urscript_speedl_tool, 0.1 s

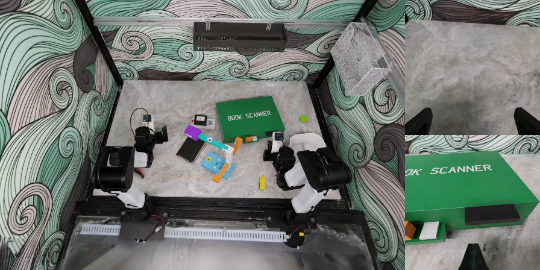R 311 910 487, -8 37 93, 100 3 7, 0. L -239 885 560, 6 43 90, 100 -7 -3, 92. Camera 956, -1 86 51, 100 1 0

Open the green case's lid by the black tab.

speedl(in_tool([-0.031, 0.001, 0.012, 0.00, 0.00, 0.00]), a=5) # right
rq_move(255) # right
speedl(in_tool([0.000, 0.000, 0.000, 0.00, 0.00, 0.00]), a=5) # left
rq_move(0) # left
